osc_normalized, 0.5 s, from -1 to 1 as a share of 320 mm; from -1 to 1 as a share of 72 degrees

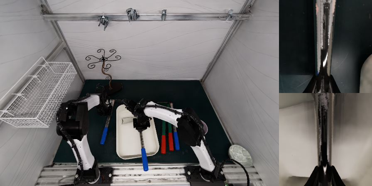R 241 47 54, -15 7 -99, 8 -99 -8, 21. L 376 282 23, 11 -16 -98, -8 -99 15, 21. Camera -58 61 794, 64 -1 -77, -2 -100 0

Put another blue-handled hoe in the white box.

[-0.006, -0.018, 0.046, -0.005, 0.007, 0.002, 0.25, -0.069, 0.003, 0.164, 0.002, 0.072, 0.018, 0.85]
